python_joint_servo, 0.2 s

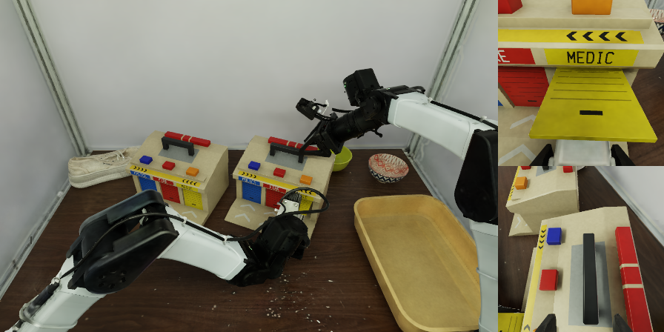R joints 18 122 113 -44 -36 -35, 484 -141 202, 29 70 -66, 91 -40 -2, 41. L joints -65 138 87 24 -38 -18, 352 -98 57, 86 -36 -36, -39 -92 0, 44. Camera -177 16 669, 78 -1 -63, -1 -100 0
right.servo_j([0.313, 2.134, 1.975, -0.761, -0.620, -0.617])
right.gripper.move(0.041)
left.servo_j([-1.128, 2.406, 1.519, 0.419, -0.664, -0.310])
left.gripper.move(0.044)

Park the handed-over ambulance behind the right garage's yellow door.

right.servo_j([0.331, 2.195, 2.003, -0.707, -0.608, -0.595])
right.gripper.move(0.040)
left.servo_j([-1.103, 2.456, 1.607, 0.373, -0.608, -0.285])
left.gripper.move(0.000)
